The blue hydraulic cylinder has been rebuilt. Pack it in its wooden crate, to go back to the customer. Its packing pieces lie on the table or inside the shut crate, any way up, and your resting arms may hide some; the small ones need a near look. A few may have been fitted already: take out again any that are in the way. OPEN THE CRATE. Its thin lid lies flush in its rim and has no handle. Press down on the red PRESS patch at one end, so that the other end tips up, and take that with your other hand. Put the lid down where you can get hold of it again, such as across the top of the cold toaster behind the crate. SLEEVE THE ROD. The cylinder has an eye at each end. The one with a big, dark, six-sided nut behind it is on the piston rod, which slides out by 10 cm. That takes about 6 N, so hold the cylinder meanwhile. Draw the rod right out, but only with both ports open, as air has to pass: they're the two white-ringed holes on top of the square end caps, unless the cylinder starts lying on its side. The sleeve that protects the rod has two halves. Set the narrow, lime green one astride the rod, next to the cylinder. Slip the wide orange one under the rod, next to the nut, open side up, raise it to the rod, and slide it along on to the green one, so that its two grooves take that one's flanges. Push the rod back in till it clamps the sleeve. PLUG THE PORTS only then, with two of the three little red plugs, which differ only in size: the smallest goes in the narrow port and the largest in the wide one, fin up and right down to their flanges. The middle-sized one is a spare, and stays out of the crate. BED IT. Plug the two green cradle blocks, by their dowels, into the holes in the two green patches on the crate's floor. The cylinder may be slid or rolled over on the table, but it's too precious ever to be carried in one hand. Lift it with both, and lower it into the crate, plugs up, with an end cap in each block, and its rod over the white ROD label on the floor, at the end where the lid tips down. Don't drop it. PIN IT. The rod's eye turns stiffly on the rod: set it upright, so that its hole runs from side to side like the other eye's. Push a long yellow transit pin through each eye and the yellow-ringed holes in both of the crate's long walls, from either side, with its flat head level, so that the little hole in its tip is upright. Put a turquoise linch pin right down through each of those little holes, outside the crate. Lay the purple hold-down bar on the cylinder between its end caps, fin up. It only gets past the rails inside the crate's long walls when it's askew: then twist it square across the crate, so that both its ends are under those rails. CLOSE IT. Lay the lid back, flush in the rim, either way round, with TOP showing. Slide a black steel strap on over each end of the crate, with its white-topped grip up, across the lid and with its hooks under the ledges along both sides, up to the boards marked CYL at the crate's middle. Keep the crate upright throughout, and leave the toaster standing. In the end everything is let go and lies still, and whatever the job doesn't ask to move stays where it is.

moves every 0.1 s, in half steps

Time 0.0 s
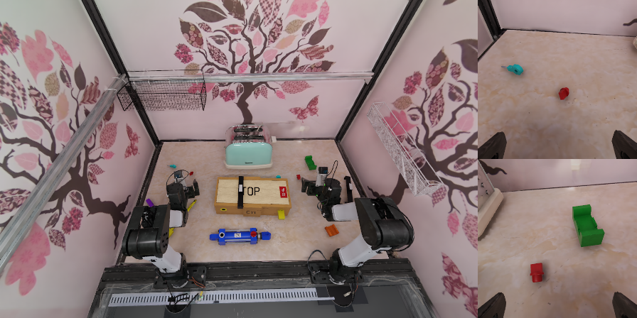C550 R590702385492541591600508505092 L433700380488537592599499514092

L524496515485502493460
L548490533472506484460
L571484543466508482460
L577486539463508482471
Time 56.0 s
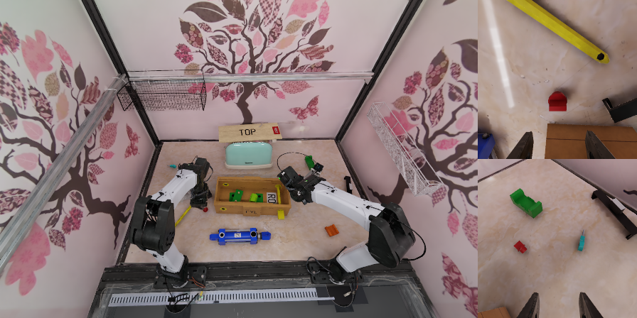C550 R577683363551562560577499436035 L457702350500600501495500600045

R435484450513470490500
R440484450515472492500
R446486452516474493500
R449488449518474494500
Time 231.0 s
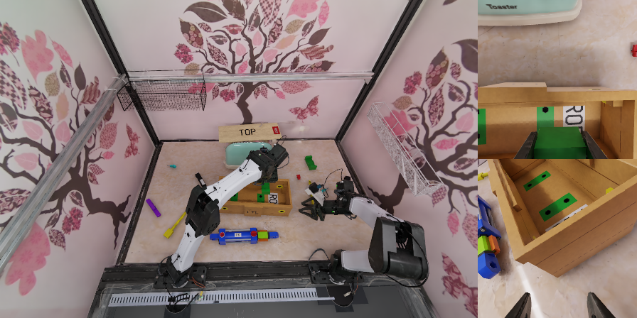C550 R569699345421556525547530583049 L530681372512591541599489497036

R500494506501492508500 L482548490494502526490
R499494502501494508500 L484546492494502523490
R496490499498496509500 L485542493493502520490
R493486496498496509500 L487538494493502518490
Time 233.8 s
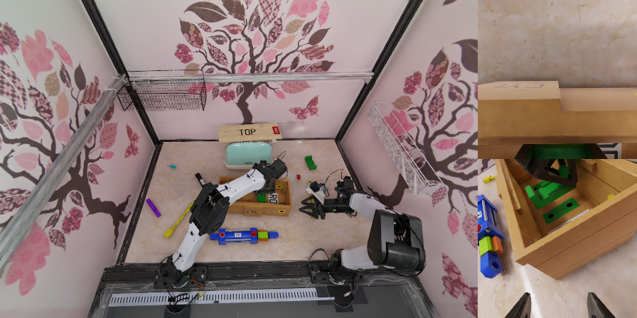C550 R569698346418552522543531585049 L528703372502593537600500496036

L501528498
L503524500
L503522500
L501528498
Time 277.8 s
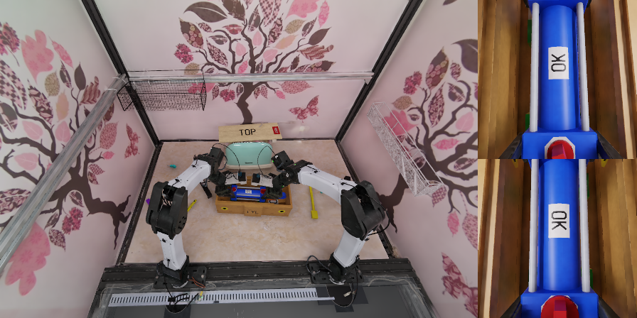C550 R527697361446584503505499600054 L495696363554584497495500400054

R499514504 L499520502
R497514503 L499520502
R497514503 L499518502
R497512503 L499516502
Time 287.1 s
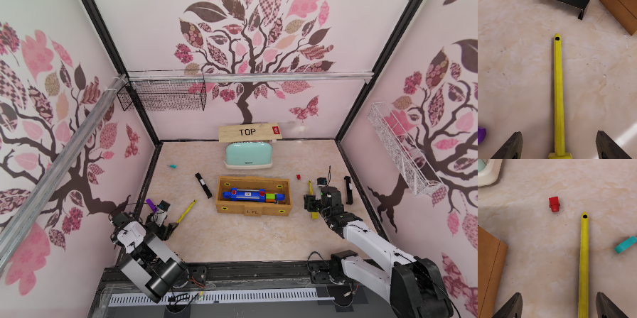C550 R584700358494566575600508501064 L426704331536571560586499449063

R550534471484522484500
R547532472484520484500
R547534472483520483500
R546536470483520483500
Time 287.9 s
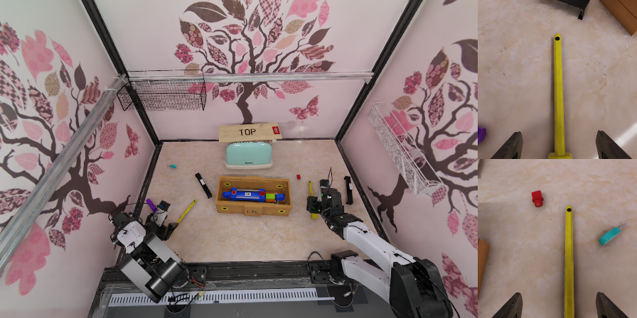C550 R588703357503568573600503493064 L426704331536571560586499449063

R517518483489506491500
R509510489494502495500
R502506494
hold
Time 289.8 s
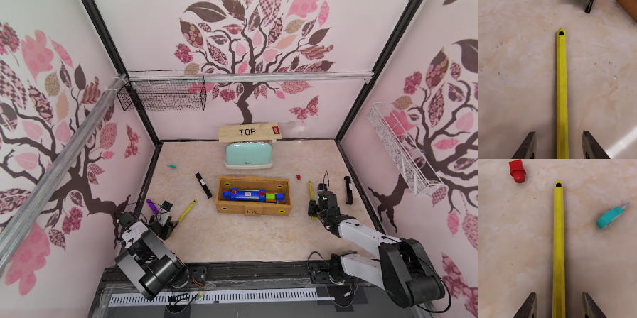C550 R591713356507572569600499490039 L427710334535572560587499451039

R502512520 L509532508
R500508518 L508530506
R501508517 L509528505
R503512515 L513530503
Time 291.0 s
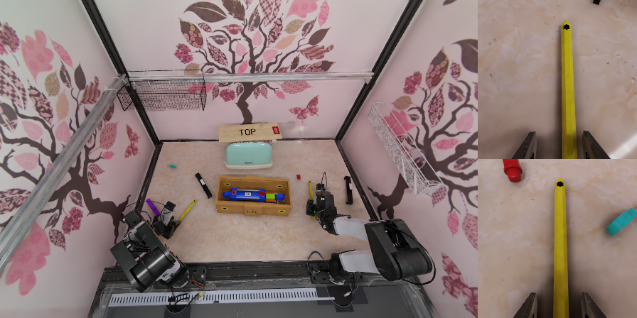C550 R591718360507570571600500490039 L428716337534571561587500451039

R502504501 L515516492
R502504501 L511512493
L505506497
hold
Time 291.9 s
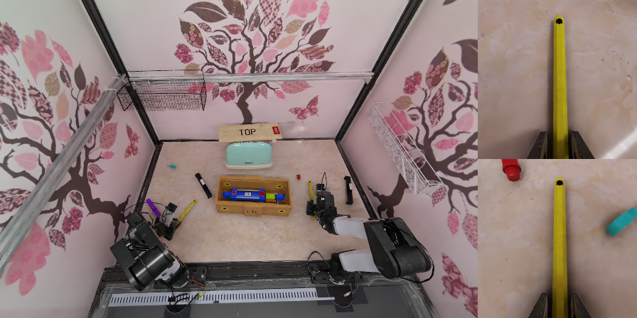C550 R591718360507571570600500490017 L429718336536572560587498450017

R500500500500502500484 L500500500502500501485
R500498500500500500495 L500500500500500500494
R500500500500500500495 L500500500500500500494
R500500500500500500495 L500500500500500500494
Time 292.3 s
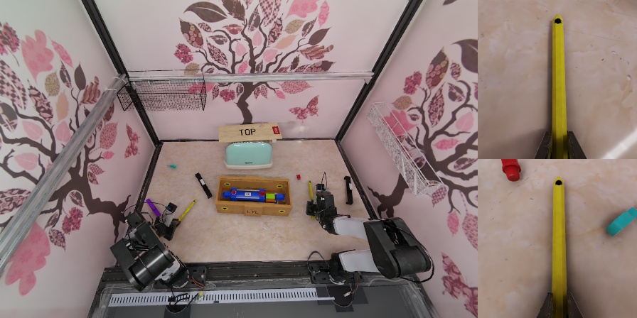C550 R591718360507571570600500490012 L429718336536572560587498450012

R501486496497500500490
R501470493494500500490
R496446507493500499490
R491424526494502500490
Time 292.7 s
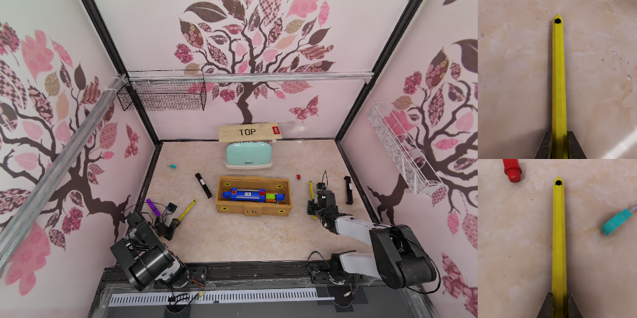C550 R591714360507572569600499490012 L429718336536572560587498450012

R491434529
R490438531 L503490497
R490444528492502501490 L505478497497500497490
R485430540494502500490 L507468495495498496490
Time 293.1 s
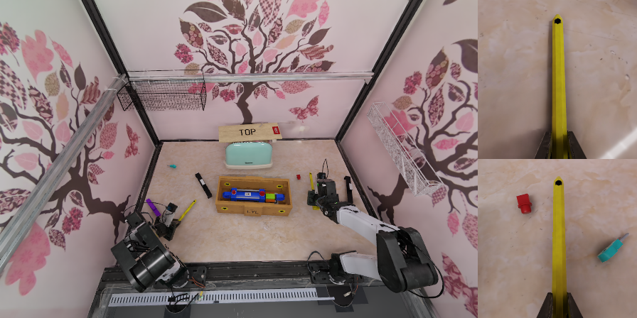C550 R589704367507573568599500490012 L430718335536572559587498450012

R488440537 L504470498
R478430536495504503490 L499438504494496495490
R469418537490504502490 L498408506491496492490
R435404531486506507490 L500370506488494493490
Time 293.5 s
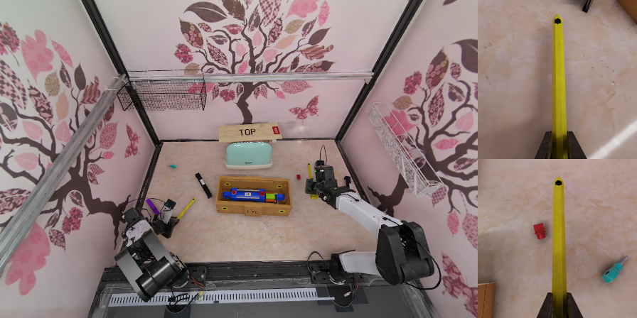C550 R585692375506574567599502489012 L429709336535574558587496451012

R409404515485508508490 L510354498484492492490
R407446477479508509490 L528372479477490486490
R422482453475512505490 L538394464474490484490
R438502443475514502490 L542412457474488484490
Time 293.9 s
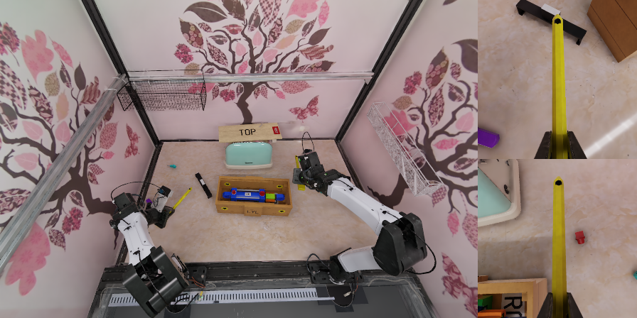C550 R567682374501578562599507491012 L430689336534576555589493454012

R464502459483514499490 L532438464479490488490
R462496461488514498490 L541444464476492491490
R459494455491512498490 L550448459472492493490
R446492449491512498490 L558440455470492496490
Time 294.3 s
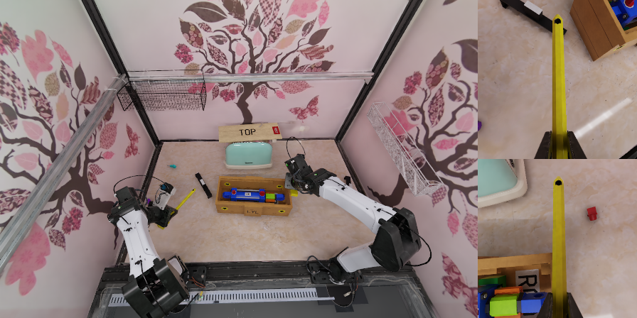C550 R559683367502583555599506488012 L437681332536581546589485456012

R460490461494510498490 L541448464477490499490
R467490459495512496490 L538464461475488502490
R467490452497512495490 L539476457471486504490
R458490441495512493490 L545478452468488507490
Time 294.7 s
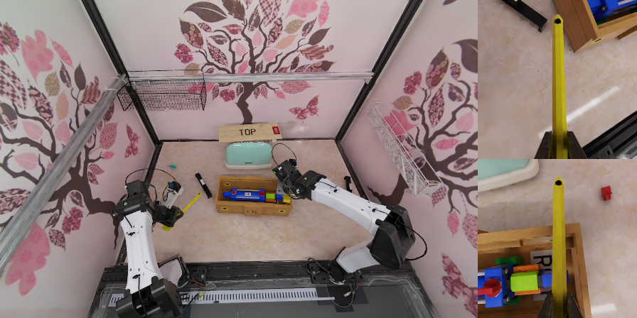C550 R550684360503585552599505487012 L445677326535587535589481458012

R468490455497510495490 L531476463476486506490
R477488452499512492490 L522482464480484512490
R480486446501512490490 L521488463479482516490
R470484433502510488490 L528488458478484520490
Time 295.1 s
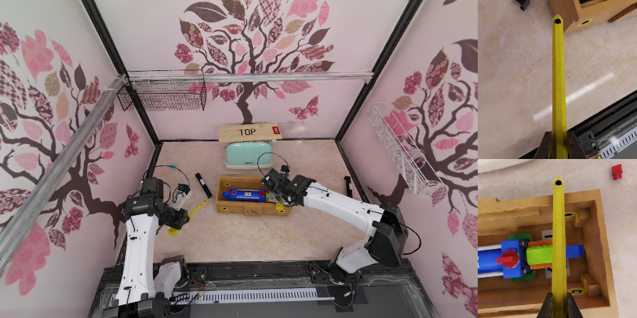C550 R542684351504587550599503486012 L452676321530593523590480461012

R477484449502508491490 L513486469486482517490
R487484450506510490490 L503490474490478518490
R491480445507512488490 L502494476494478523490
R482476431510510488490 L510496472494482526490
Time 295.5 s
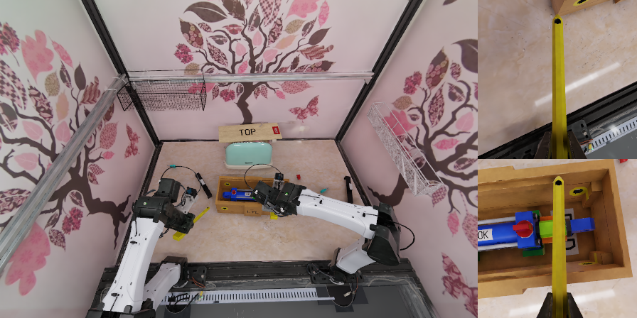C550 R535683341506586550599501486012 L456677315521596516592486464012

R488478449509508489490 L504494480498482522490
R498480449512508489490 L496494489505476519490
R504478446516508487490 L497494495512476520490
R495476431519506487490 L504494493516480521490
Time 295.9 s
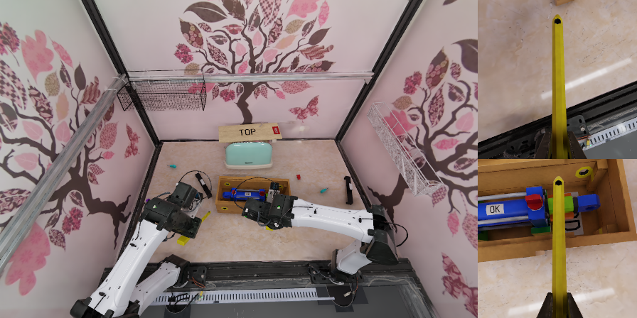C550 R530682330508585553599500486012 L460677312511598516594495466012

R500476448516504490490 L500494497514480517490
R507482451519506493490 L497496503517476514490
R514486449522504495490 L499496507523474514490
R508492431527500496490 L506496505528478513490
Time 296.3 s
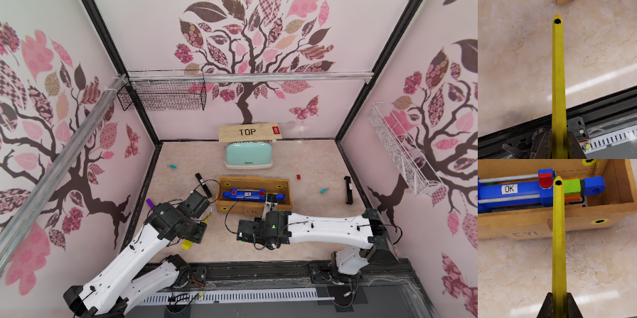C550 R526681319505582558599503488012 L463678309504598522595503468012

R511496449522500495490 L502492510526480509490
R531516463522502492490 L507490516531476503490
R545534475522502492490 L515490520535476498490
R550548466524496494490 L526492519539480497490
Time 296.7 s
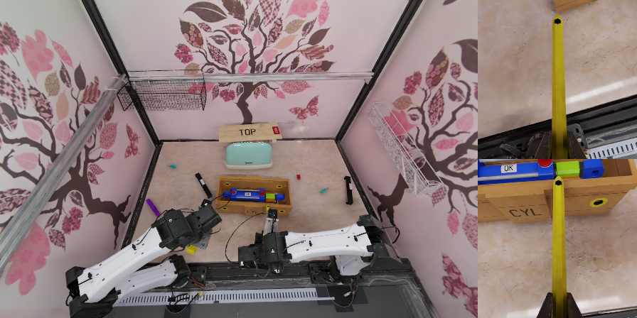C550 R529687309505578563600501491012 L466679308500595531595509470012

R533526473521496500490 L518490523535478495490
R533522491517498504490 L522488524535478490490
R542526506516500506490 L529488522537478484490
R559542510517498501490 L538492516539482481490
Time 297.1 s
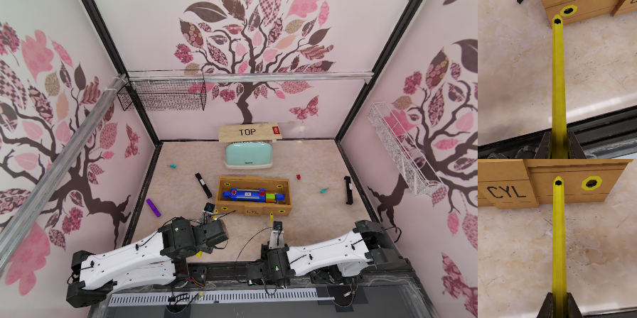C550 R534697305504575566600501493012 L471679307503590543596509474012

R545528509514498502490 L531490519534484484490
R542526509512496502490 L530494520534482481490
R544528513512496502490 L534498518532482480490
R561538517511496496490 L539504512532486477490
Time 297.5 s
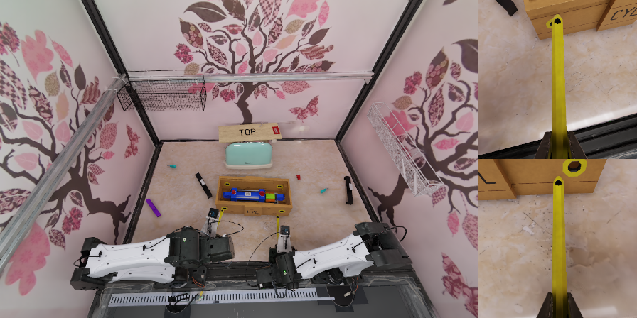C550 R542705306504574567600501493012 L477682306509585552597504477012

R550526515511496496490 L532498514528486479490
R525506513511496499490 L531498516528486479490
R507488511510496501490 L530502514525488479490
R504482508510496501490 L528510513525488482490
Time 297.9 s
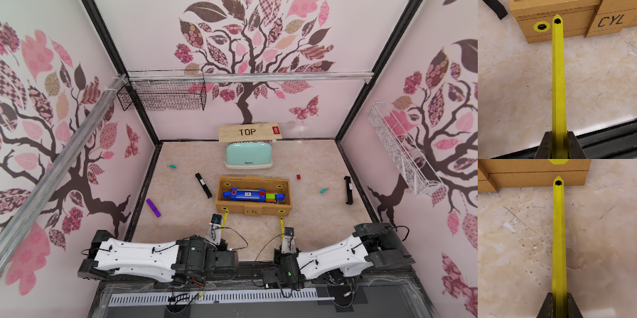C550 R546710306504574567600501494012 L482686305513580558598499479012

R508480509511496496490 L526514516523488482490
R512480510511496496490 L523516519521486484490
R512480510512498495490 L520516520520486485490
R514482512509498495490 L516518521519488487490
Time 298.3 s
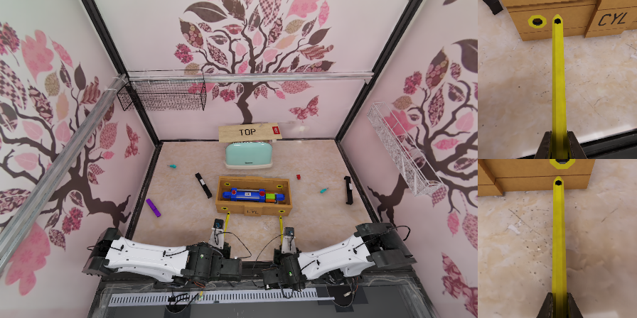C550 R546709306502573568600502495012 L484692305513577562599497483012

R514488509508498494490 L512518523519488490490
R509492505504500495490 L507520526518488491490
R507498504 L505518528516488493490
R504500501 L501520527515488494490
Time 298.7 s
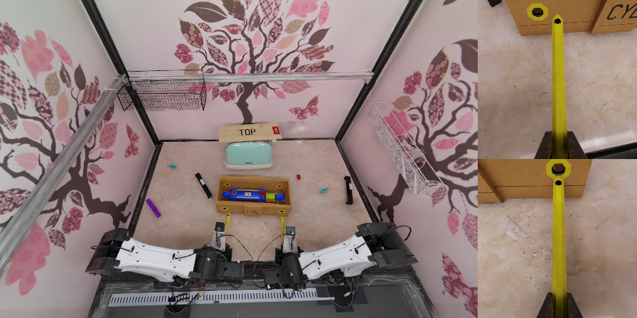C550 R547707307503571570600500495012 L485699306511576564599498487012

L498518527515488497490
L495516527515488497490
L494510526515490497490
L495506525515492497490
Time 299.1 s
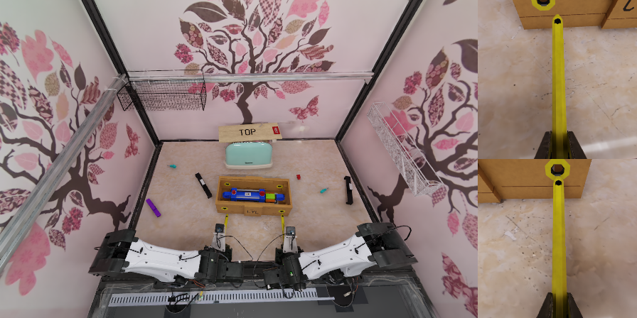C550 R547707307504571570600500495012 L483704307508576565599499490012

L496502523515492497490
L495500525515492497490
L494498523515492497490
L492498525514492499490
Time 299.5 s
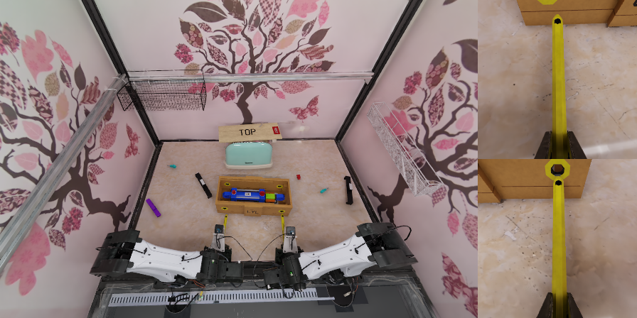C550 R547707307504571570600500495012 L483707308507575566600499492012

L494496523514492499490
L495492522514492499490
L496486520514494499490
L497484519514496499490
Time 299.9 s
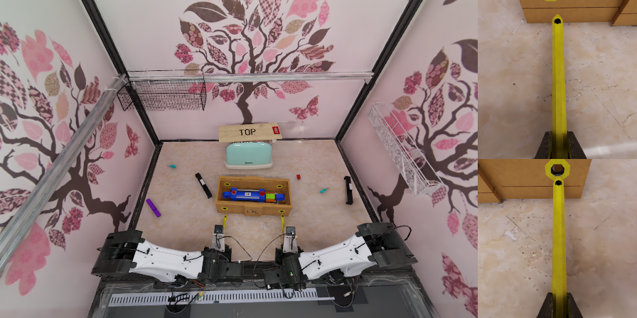C550 R547707307504571570600500495012 L483709308506575566600498493012

L496482520514496499490
L495484519513496500490
L496486517513496500490
L497488510508498499490
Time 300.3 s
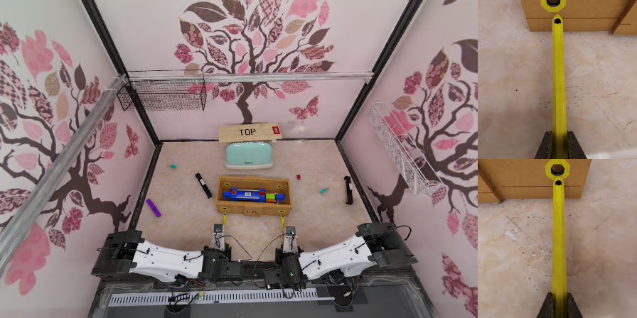C550 R547707307504571570600500495012 L482707310505572569600498494012

L498492506
L497496503
hold
hold
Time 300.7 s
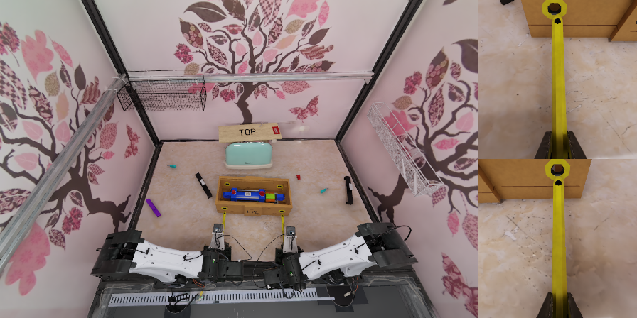C550 R547707307504571570600500495012 L482707311505571571600498495012

hold
hold
hold
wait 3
R499500502 L500502503
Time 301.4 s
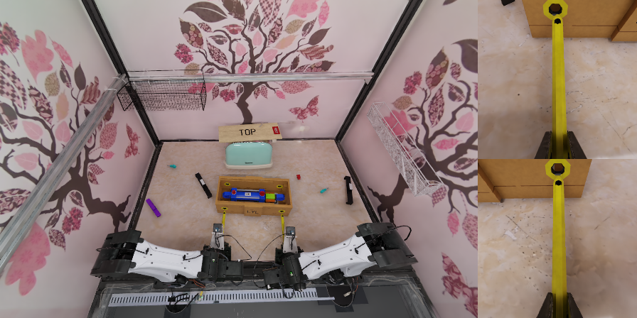C550 R547707307503571570600500495012 L482706311505571571600498495012

R500500506 L499502507500500503490
R499500507 L499502510
R501500511 L502502510499502504490
R501500514 L505502507
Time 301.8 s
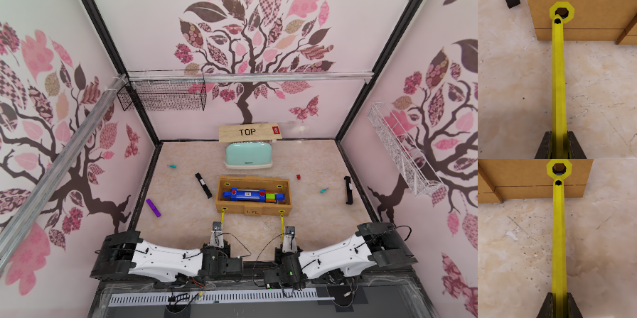C550 R546707308503571570600501495012 L481706312502571571600500497012

R503498515503498500490 L507502504
R503498515 L511502499
R506498515 L510502498
R507496519 L510502498
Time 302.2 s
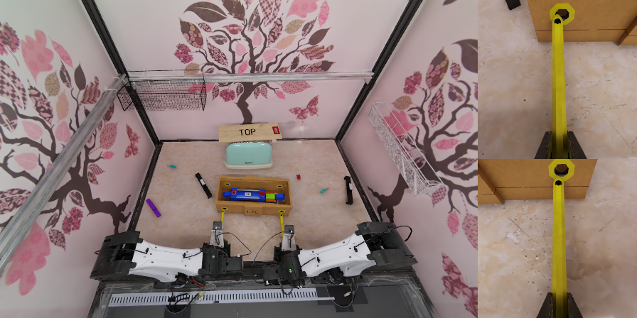C550 R546708309503572570600501495012 L481706313502571571600501496012

R507496519 L510502498
R507494519 L508502499
R506494518 L507502498
R506494515506498500490 L504502498
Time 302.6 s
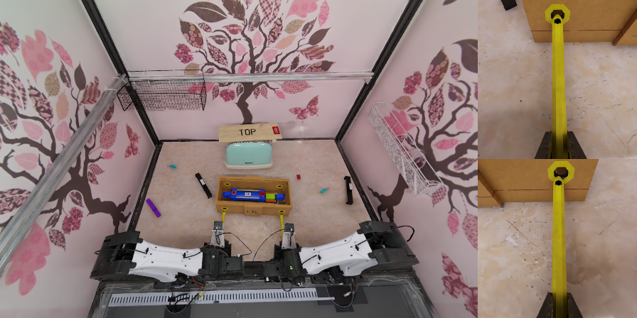C550 R546708310503572569600501495012 L482706313504570571600500495012

R506496515506498500490
R506496515506500500490
R506496515506500500490
R504496514506500500490
R506496515506500500490
R504496514506500500490
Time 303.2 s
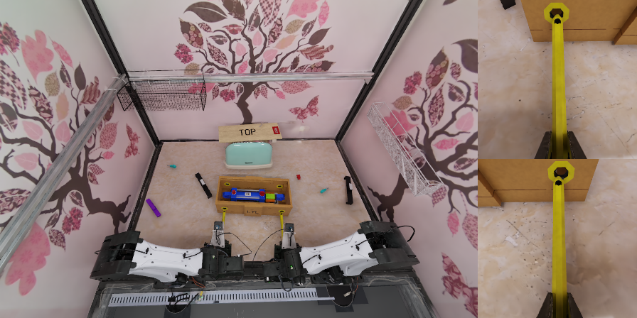C550 R546708310503572569600501495012 L482707313504571571600500495012

R504496514506500500490
R504496511506500500490
R504496511506500500490
R504496511506500500490
R504496511506500500490
R504496511507500501490
R504496511507500501490
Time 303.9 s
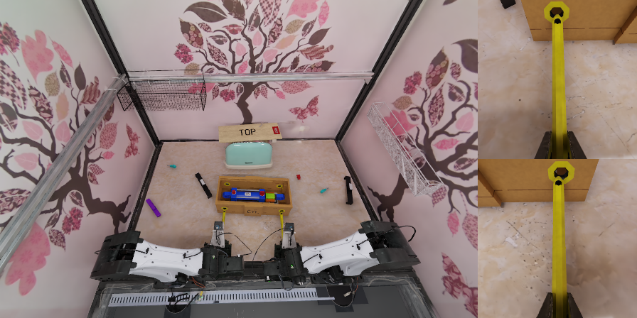C550 R546707311503572569600501496012 L482707313504571570600500495012

R504496511506500500490
R504496511506500500490
R504496511506500500490
R504496511506500500490
R503496503506500500490 L500500503
R504496495506502500490 L500500506
R502496488506502500490 L499500510
R503496484506500500490 L502500510
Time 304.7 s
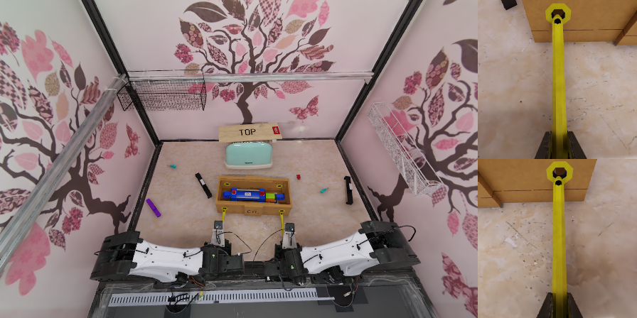C550 R547708310503572570600501495012 L482707313503571570600500496012

R503496484507500498490 L502500507
R501494483 L503502505
R501494483 L502502507
R501492483 L502502507
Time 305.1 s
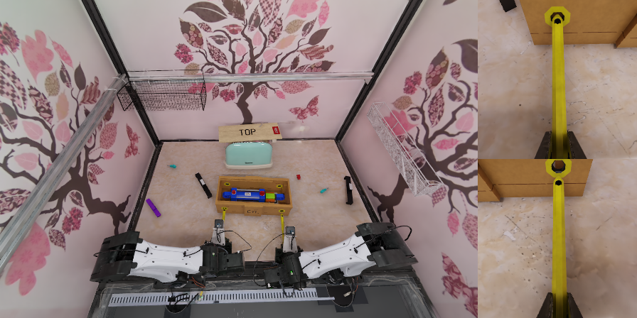C550 R547708308503571570600501496012 L482707314503571570600501496012

R500492487 L501502508
R501492493 L502502510
R501492496 L502502507
R501492496 L503500503
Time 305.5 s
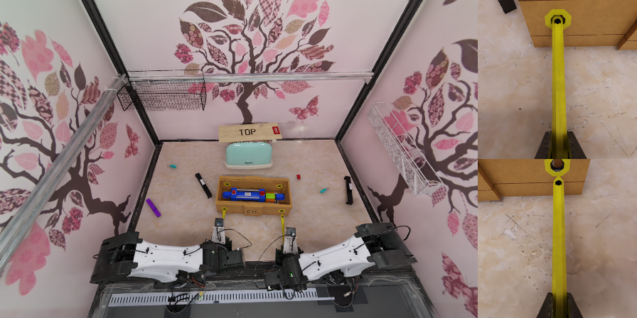C550 R547708307503571571600501495012 L482707316502571570600501496012

R498492496
R498492496
R500494497
hold
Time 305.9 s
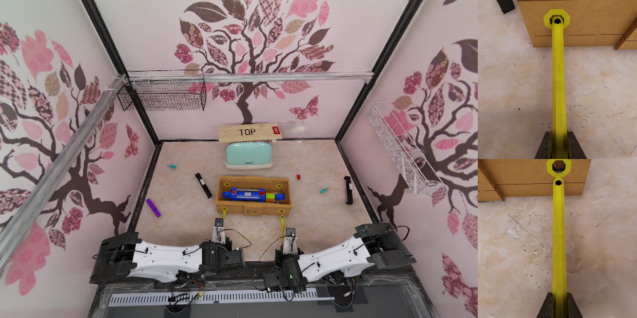C550 R547707307503570571600501495012 L482707316503571570600500495012

hold
hold
hold
hold
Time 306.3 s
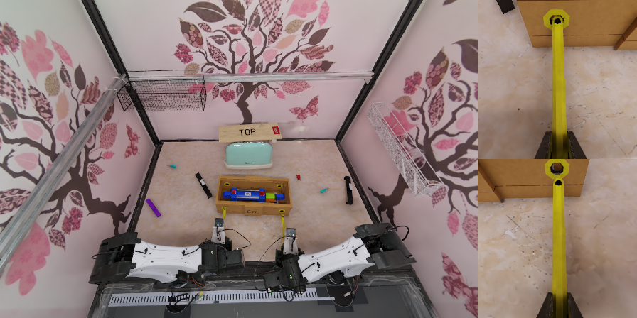C550 R547707307503570572600500495012 L482707316504571570600500495012

hold
R499500504 L502498510
R498502512 L505496519502502501490
R499502517 L505494528
R499502520 L507496529
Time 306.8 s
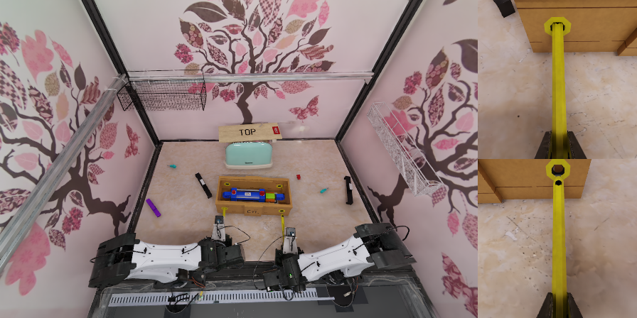C550 R547707308504569572600500495012 L482707319503571570600500496012

R500502516 L508496530
R501502511 L507496532
R502502507 L510496532
R503502505 L507496532
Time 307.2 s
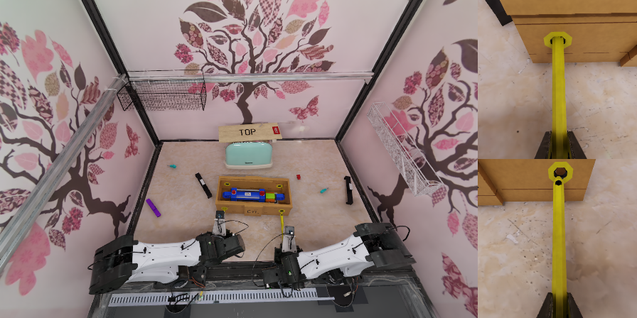C550 R546707309504569572600499496012 L482707323503571570600501495012

R505502507 L507496532
R505502507 L507496532
R505500504 L507496535504500501490
L507496535
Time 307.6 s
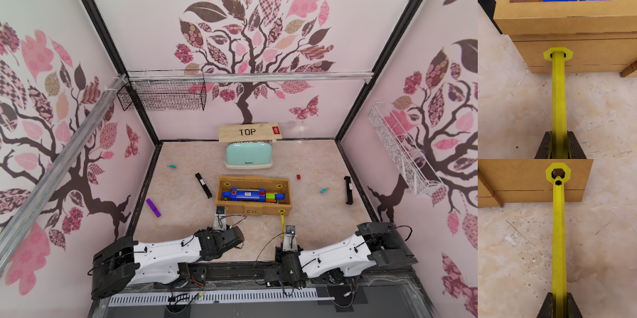C550 R547707309503570572600500495012 L482707328503572570600501495012

L507496526
L508494522
L508494522
L508494525
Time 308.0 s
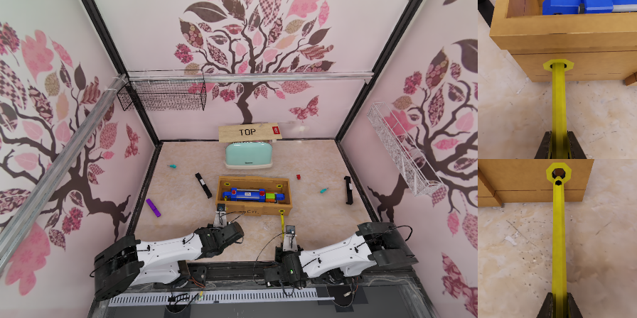C550 R547707309503570572600500496012 L482707331502571570600502495012

L509492521
L505494519
L502498520500498497490
L503498518
